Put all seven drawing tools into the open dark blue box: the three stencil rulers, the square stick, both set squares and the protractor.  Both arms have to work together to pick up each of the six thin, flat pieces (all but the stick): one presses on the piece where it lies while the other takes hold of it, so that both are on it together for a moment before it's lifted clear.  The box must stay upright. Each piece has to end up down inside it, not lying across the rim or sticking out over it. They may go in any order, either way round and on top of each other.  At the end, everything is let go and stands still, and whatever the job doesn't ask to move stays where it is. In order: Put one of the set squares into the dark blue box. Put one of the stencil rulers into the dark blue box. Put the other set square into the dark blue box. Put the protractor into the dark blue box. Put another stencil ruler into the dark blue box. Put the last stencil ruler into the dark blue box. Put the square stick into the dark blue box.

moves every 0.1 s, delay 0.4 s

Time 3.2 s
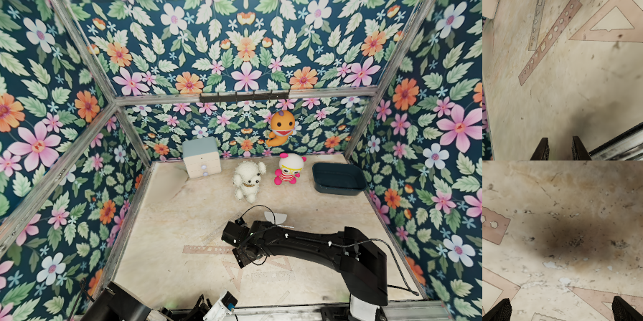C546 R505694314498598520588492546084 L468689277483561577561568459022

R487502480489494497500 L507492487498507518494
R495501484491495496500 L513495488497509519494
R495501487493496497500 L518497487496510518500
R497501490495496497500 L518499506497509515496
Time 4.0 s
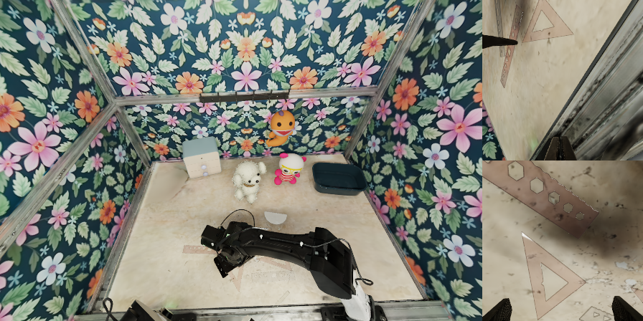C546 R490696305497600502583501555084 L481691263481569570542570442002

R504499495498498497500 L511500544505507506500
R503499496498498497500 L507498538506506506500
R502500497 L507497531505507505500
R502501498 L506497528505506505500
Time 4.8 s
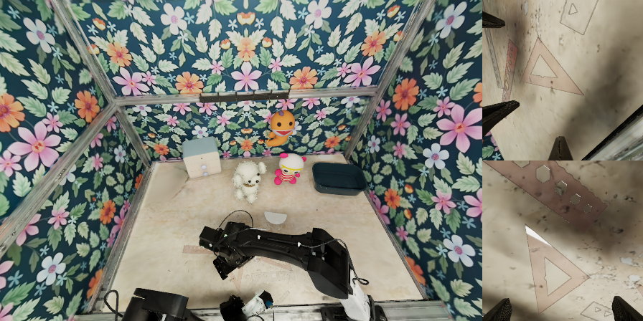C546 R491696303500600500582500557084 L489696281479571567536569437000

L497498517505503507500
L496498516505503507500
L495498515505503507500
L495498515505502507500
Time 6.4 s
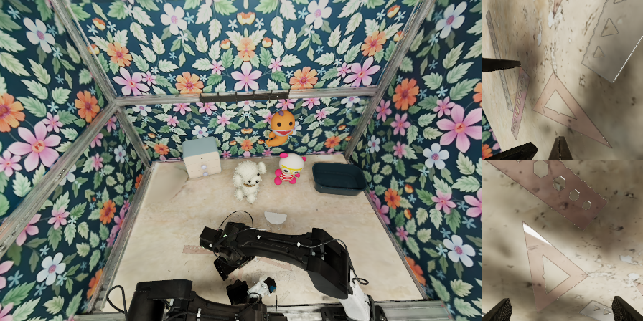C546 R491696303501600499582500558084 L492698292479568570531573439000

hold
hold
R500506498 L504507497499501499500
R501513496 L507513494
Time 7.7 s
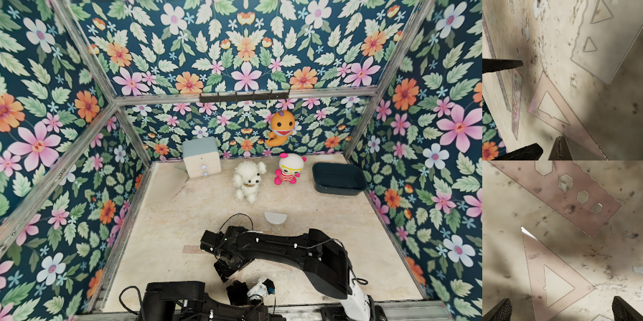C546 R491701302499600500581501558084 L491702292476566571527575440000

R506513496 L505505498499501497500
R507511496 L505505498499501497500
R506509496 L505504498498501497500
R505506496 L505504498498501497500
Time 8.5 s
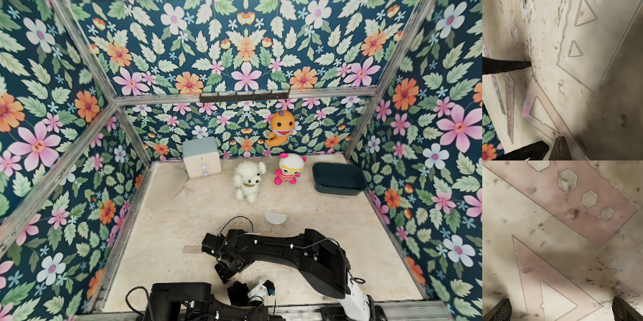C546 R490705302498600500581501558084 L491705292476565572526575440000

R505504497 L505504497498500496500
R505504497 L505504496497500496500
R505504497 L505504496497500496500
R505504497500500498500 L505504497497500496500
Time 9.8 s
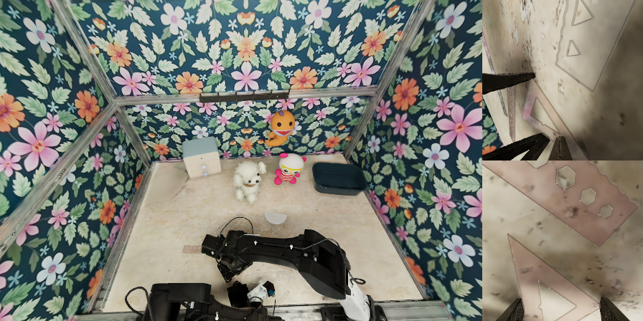C546 R491705302499600501582500558063 L491705292477565573524576440000

R504504498 L504503497498499497500
R504504498 L504503497498499497500
R504504498 L504503497498499497500
R504504498 L504503497497499497500
R504504498 L504504497497499497500
R504504498 L504504497497499497500
R504504498 L507489495498499496500
R504504498 L509474492498499494500
R504504498 L509474493498499494500
R507489499500500499490 L507472492499500496500
R510475501501499500490 L501475492
R512465502 L499477491501500502500
R523457506502497500490 L504478492500503499500
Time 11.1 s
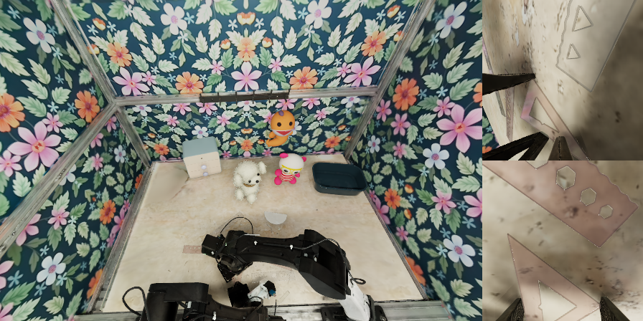C546 R491705302499600501582500558063 L493703291480567571529574439000

R529452512503495501490 L508478493499505497500
R526456514504495502490 L508481495499506497500
R530462521505494502490 L510484498499510498500
R534469524506492501490 L513488501498514499500
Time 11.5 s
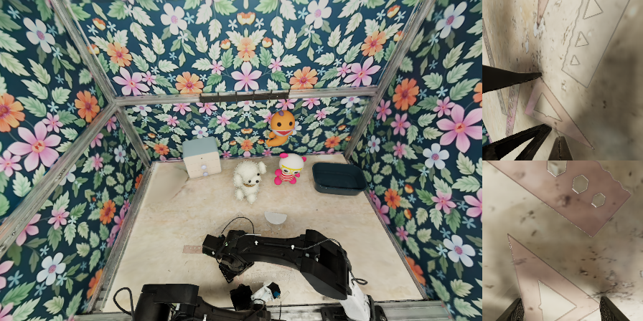C546 R493704301502600500581498558063 L496699289483570570532571437000

R538470526507491501490 L513491503498517499500
R538469529508490502490 L511491506499519500500
R538469530509490503490 L512491507500519500500
R538471529509489502490 L513491508500519500500
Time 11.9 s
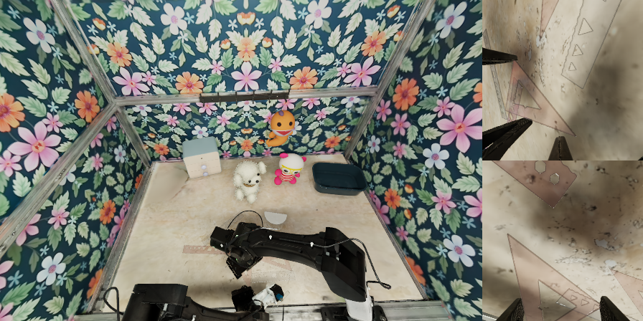C546 R501695304502600501579498561063 L499696287490572569532568433000

R537472530509489502490 L513491508501519500500
R536473530509488502490 L512491508502520500500
R537474530509488501490 L512491508502520500500
R537474531510488501490 L513490508503520499500
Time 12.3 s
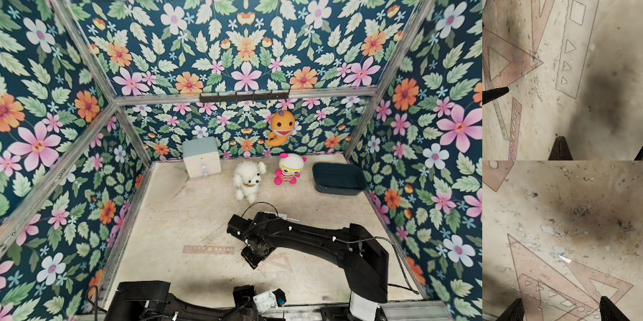C546 R514691311503600504575495566063 L502695288504575567521565427000

R536474533510488502490 L514490507504520499500
R535475533511488502490 L513490507504520499500
R534476534511488501490 L513490507504519499500
R534477535511488501490 L512491507505519499500
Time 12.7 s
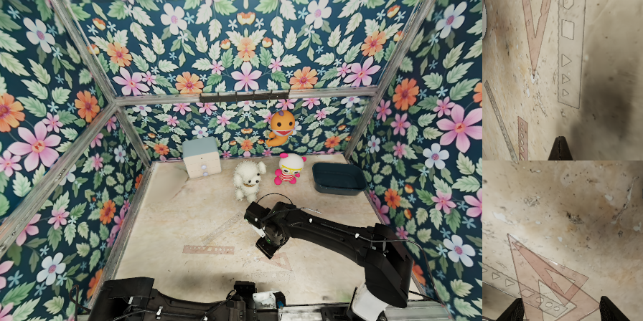C546 R526687319503600507570493571063 L504695290516575564507564423000

R534478536511487500490 L512491506505519499500
R523480527510490501490 L510492504504514499500
R523479527510489500490 L510492505505514499500
R525478530511489500490 L510492505505515498500
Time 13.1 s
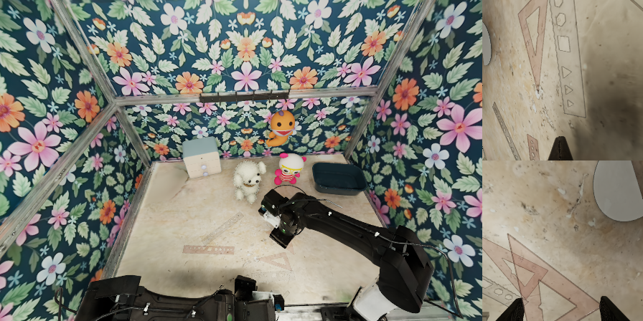C546 R537684327502599511564490576063 L506694292527574561493565424000

R530477535511489500490 L508494506506516498500
R523477530511492501490 L509492505505513498500
R522478530510491500490 L511492504505513498500
R523479534510490500490 L511492504506515497500
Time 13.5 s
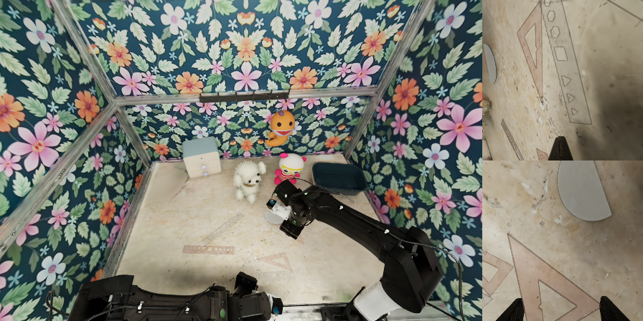C546 R546682335502599515558487580063 L507695293535573558482567428000

R528480539510489499490 L509494505506516497500
R522481534510492500490 L508493504505512497500
R520482534509491500490 L511492504506513497500
R522482536509490499490 L511494504506514497500
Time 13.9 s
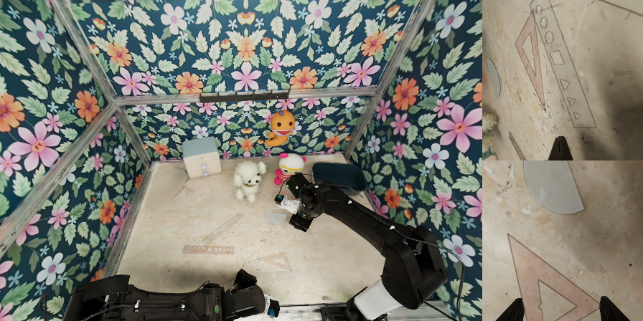C546 R555682341503598517553484583063 L508696295542572556472569433000

R527480542510490499490 L508497505507516498500
R522481535509492500490 L508495503506513498500
R520481534509491500490 L510493501505510497500
R521481536509490500490 L510492501503507497500
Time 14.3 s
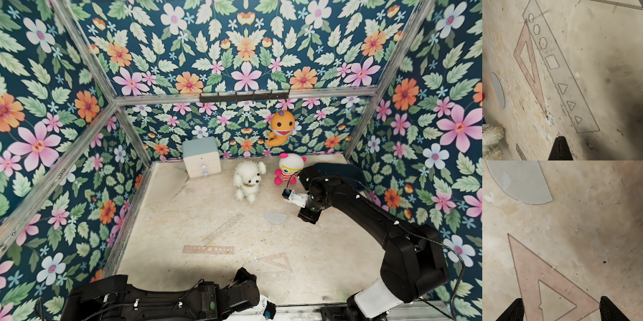C546 R563681349503598521548480586063 L508697296548570552463570439000

R527481542510490499490 L506494502503504498500
R522482534510492499490 L504495502502503498500
R522481534510491499490 L503496502
R522480536510490499490 L503496502
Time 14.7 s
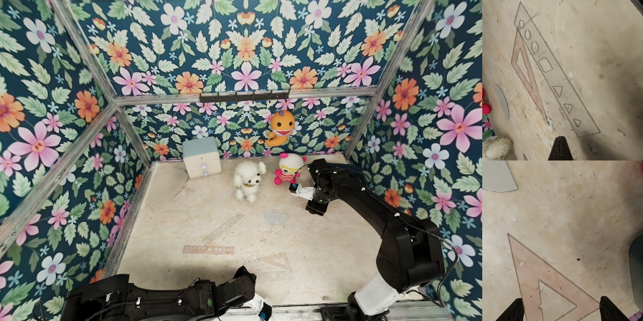C546 R571680357504597523543477587063 L509698297553569549456572447000

R527479544510490499490 L503495503
R523481536509493499490 L503495503
R523482534509492499490 L503495502
R524482534509491498490 L502496501
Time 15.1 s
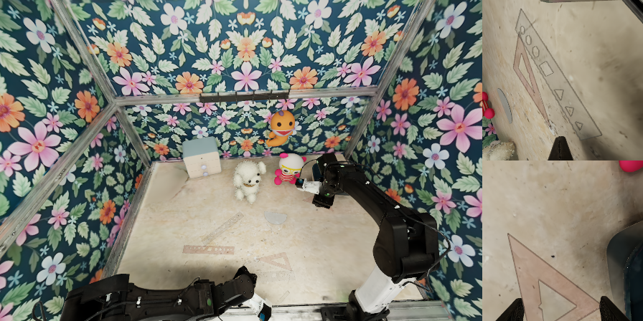C546 R578680365504596526537474589063 L509698296555568548454573449000

R529481540509490498490 L502497501
R535482542509491497490 L501497501
R536483541507490497490 L501497501
R531484535506490497490 L501498500
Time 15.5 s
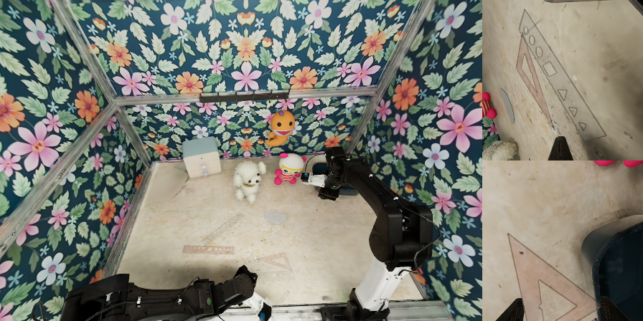C546 R585679375503596529532471590063 L509698297556568548455573450000

R530485535506490497490 L501498500
R530487533506490497490
R529487534506490498490
R522487525505492498490
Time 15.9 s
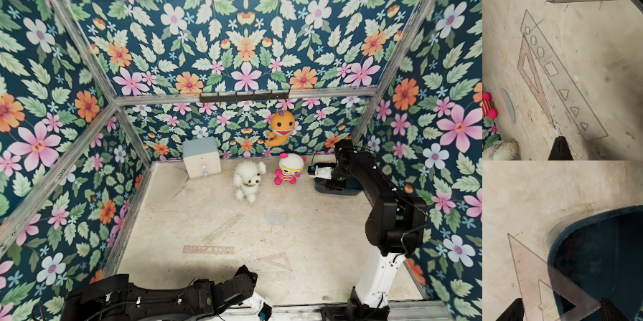C546 R595679387504594533525467591063 L510697297556567549455574450000

R518489521505493499490
R515490517504494499490
R515490519505495499490
R516491517505496499490
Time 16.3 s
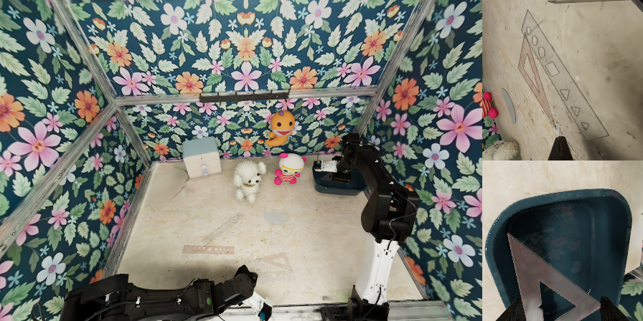C546 R604680397503593536518464591063 L510697297556567549455574450000

R514490513504496499490
R512488512504496499490
R511487512505497499490
R511488511505497499490
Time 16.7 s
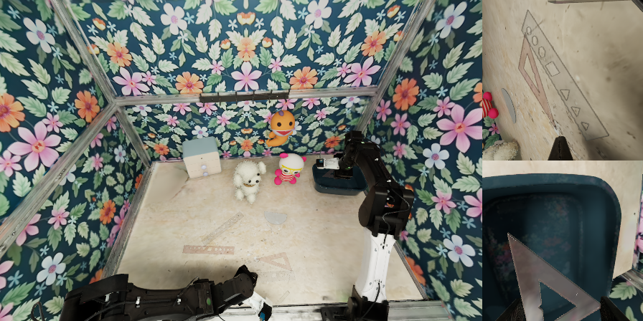C546 R607681403503593537514463592063 L510697297556567549455574450000

R511489510504498500490
R512489511504498500490
R510488508504498500490
R507488505504498500490
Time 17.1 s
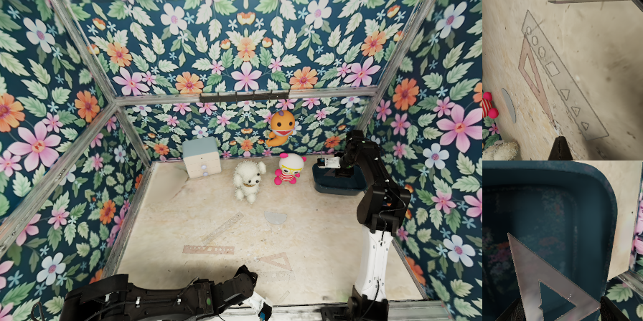C546 R610682406503593538511462592063 L510697297556567549455574450000

R506487503504499500490
R505486504504499500490
R505486504504499500490
R505486504504499500490
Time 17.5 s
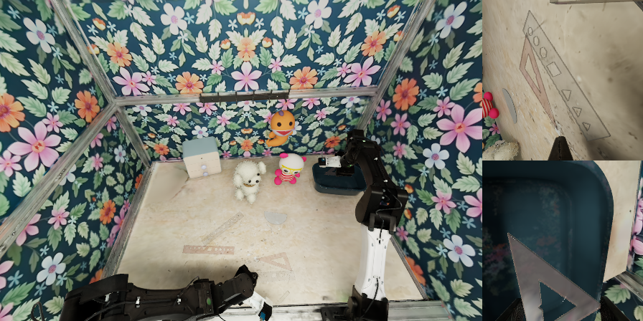C546 R611683408502592538510462592063 L510697297556567549455574450000

R505487504504499500490
R504490502503500500490
R502494501
R500495501
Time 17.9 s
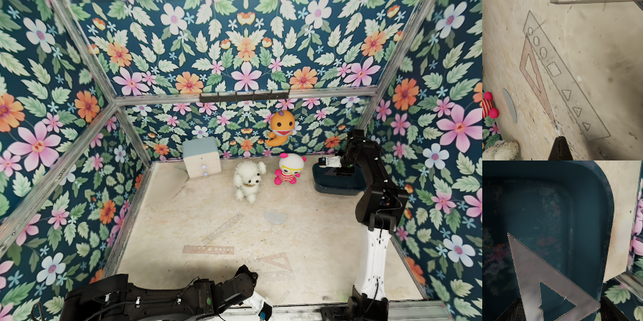C546 R611682408502592538509462592063 L510697297556567549455574450000

R499495501
R500495501
R500495501
R500495501
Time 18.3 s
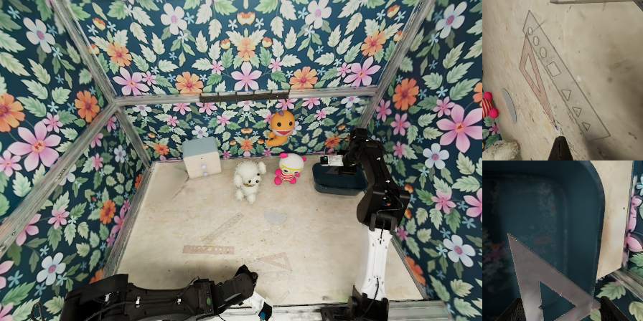C546 R613681408502592540510460591063 L510697297556567549455574450000

R500495501
R500495501
R500496501
R500496501
R500496501
R500496500
R500496500
R500496500
R500497500
R500497500
R500497500
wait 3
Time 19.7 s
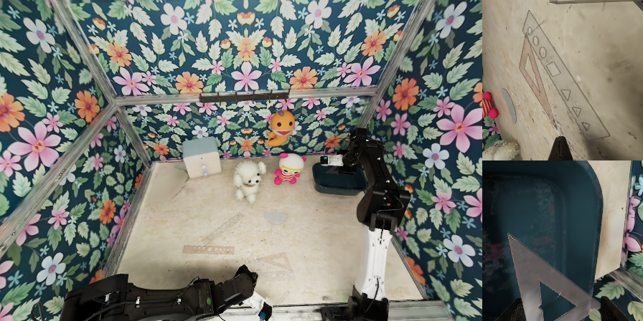C546 R613680408502591541509460591063 L510697297556567549455574450000

hold
R502512503500499499490
R504523505
R504535505
R504541503
R504533502
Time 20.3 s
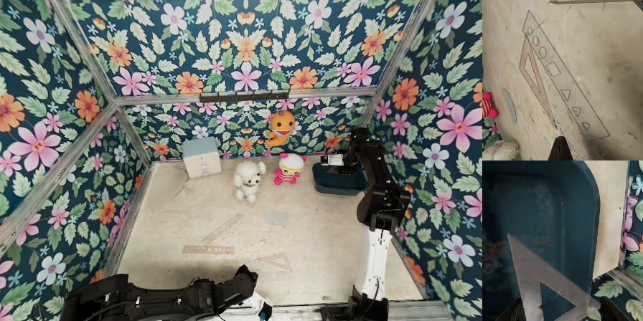C546 R613680409502591541509459591063 L510697297556567549455574450000

R504526503
R503524502
R503526500
R503523499
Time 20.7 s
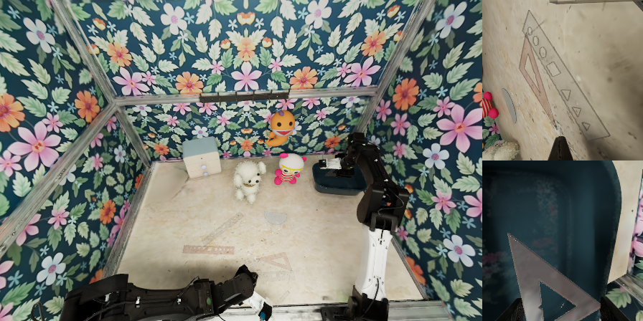C546 R613688409502591541509459591063 L510697297556567549455574450000

R503519499
R503518499
R502519497
R502519497
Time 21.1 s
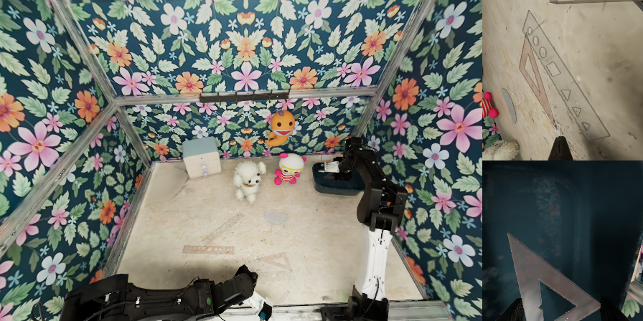C546 R613693410502591542508458591063 L510697297556567549455574450000

R502519496
R502518496
R502516496497500501514
R502515495497500501511
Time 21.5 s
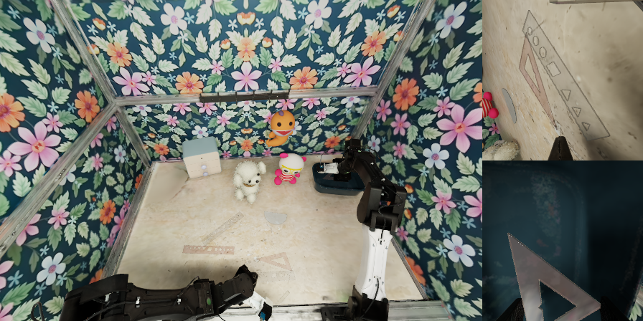C546 R613696411502590543508457590063 L510697297556567549455574450000

R502515495497500501510
R502515495497500501500
R501515495497500501500
R501515495497500501500
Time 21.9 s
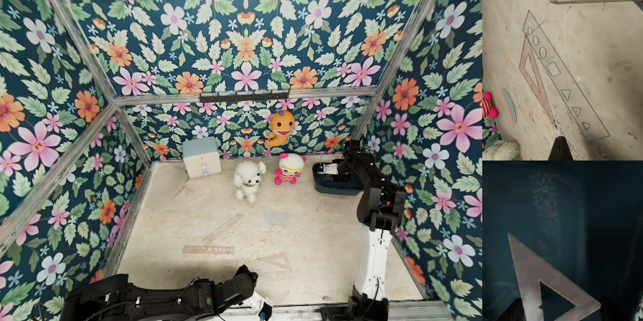C546 R613697411502590543508457590068 L510697297556567549455574450000

R500514495497500501500
R499510497
R499508499
R499507499
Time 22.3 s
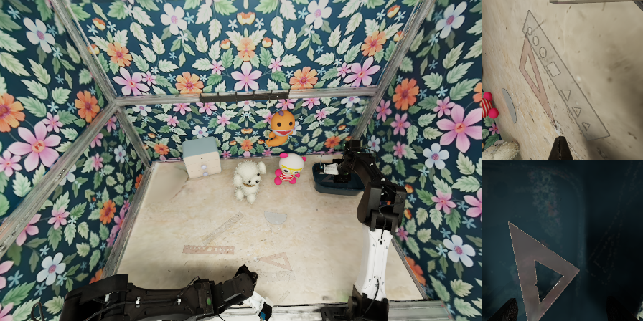C546 R614697411502590543508457590073 L510697297556567549455574450000

R499507499
R500507499
R499506499
R499506499
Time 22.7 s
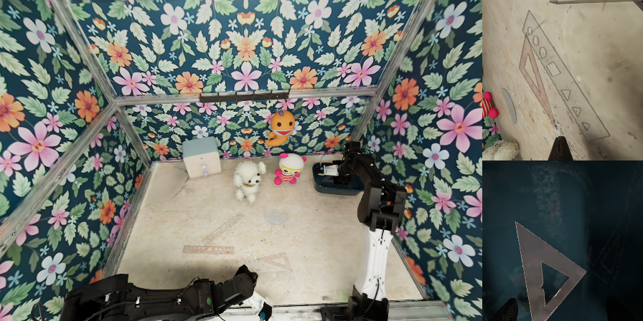C546 R614699410502591542508458590073 L510697297556567549455574450000

R500503499
hold
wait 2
R500475500502500499500
R500451500505500498500
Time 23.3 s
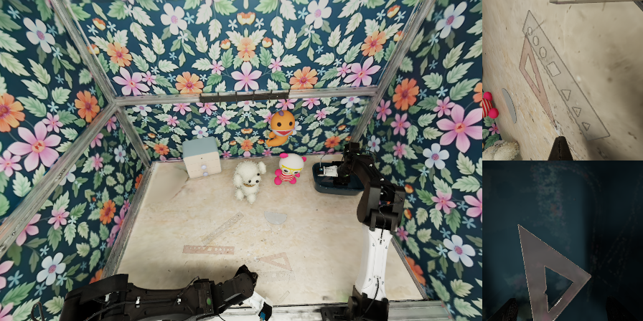C546 R614700410501591541508459591073 L510697297556567549455574450000

R496434494505500499500
R493419489506499499500
R494426491507499499500
R484429481506499500500
R473437471504498501500
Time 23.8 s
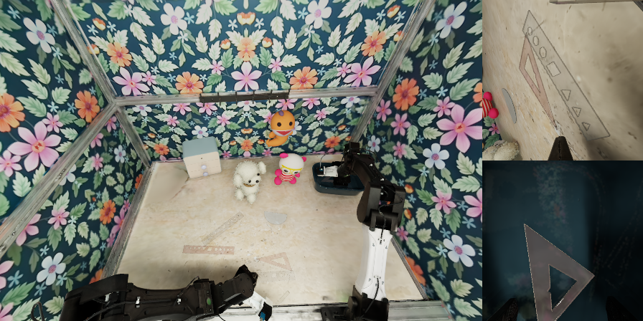C546 R613699409501592540508460591073 L510697297556567549455574450000

R466452462501497502500
R463462461501497503500
R462471464501497504500
R474479476502499503500
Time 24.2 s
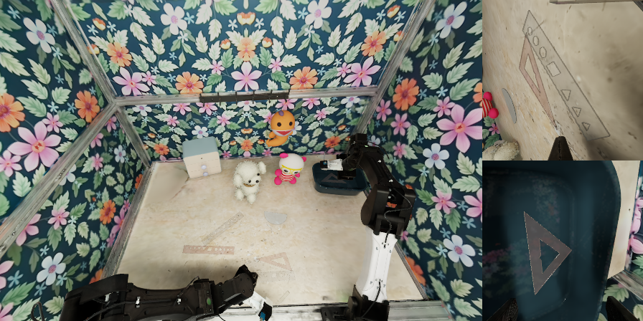C546 R612683405501590543508457590073 L510697297556567549455574450000

R476483478502500503494
R475486476501500503494
R469487470501499504500
R474482479503499503500
